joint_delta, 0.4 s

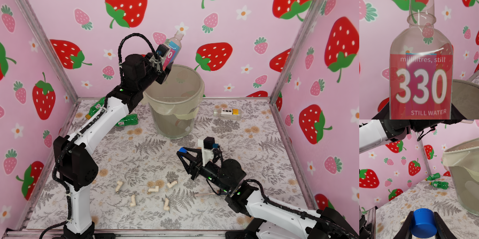R joints 42 58 18 42 -10 21, 235 -51 242, 61 79 5, 75 -56 -35, 30. L joints -28 117 117 -2 1 25, 551 11 409, 87 -49 -2, -45 -79 -42, 55. Camera -146 -43 875, 64 0 -76, -1 -100 -1

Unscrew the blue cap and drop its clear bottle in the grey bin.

R500500500500500500487 L500500500498500500493
